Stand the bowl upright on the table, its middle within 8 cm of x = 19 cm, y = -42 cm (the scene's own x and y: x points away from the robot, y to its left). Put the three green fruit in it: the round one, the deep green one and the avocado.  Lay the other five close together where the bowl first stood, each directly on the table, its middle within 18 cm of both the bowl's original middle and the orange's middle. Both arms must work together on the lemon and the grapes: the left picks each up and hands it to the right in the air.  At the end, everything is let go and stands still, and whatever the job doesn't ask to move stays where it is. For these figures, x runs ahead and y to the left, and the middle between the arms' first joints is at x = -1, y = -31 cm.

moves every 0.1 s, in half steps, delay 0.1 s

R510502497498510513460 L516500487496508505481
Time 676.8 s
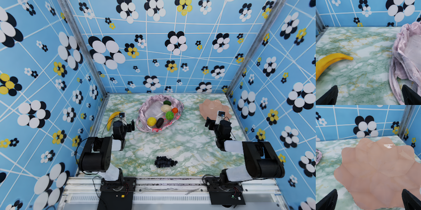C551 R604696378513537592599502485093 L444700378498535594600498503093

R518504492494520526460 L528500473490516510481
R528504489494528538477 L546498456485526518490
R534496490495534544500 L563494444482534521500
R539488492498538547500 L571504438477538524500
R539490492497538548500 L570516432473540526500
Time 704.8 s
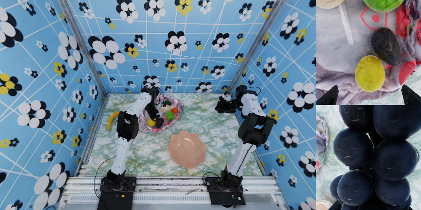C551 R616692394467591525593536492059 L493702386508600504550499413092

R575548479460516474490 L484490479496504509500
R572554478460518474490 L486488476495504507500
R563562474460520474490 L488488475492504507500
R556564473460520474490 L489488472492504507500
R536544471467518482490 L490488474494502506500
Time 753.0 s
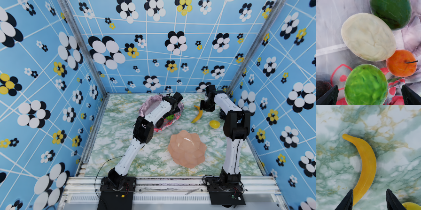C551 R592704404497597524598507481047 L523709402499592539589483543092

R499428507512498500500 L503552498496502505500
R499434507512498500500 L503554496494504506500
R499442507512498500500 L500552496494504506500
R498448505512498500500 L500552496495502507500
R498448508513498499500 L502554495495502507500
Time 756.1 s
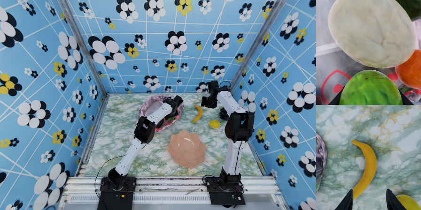C551 R592694405497595530598509483047 L524718401497593537590486542062

R500504500 L500494500
L500494500
L500494500
L500494500
L500496500
L500496500
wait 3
L499476498
L500456496503500498490
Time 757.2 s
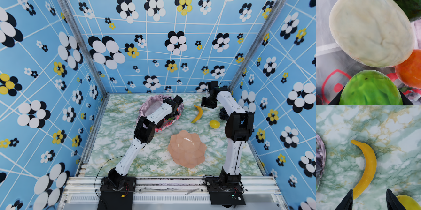C551 R592695405497596529598508482047 L524717401497593537590487542062

L502430492505502497490
L506410490509504495490
L511408475508510498490
L519414464507516501490
L525432447501522506490
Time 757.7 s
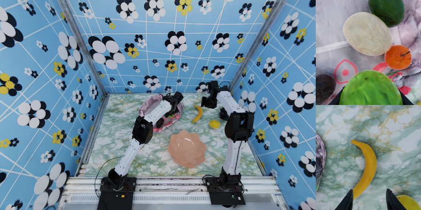C551 R592695405497596529598508482047 L524703399500592540590483540062

L529452433495524512490
L529476424493524513490
L529484420497524511490
L527488416499524510490
L532486422503522505490
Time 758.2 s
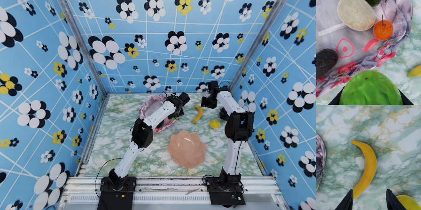C551 R592695405497596529598508482047 L530694384501592538596488527062

L540490432506522503490
L542502431506522503490
L540508432506522503490
L542510431506522503490
L543506433508522502490
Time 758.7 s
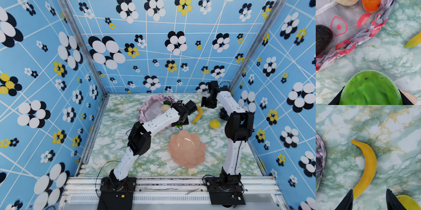C551 R592695405497596529598508482047 L537691367504592539599490512062

L543502433508520502490
L542506431506520503490
L540508432506520503490
L539518430505520504490
L537526431505520504490
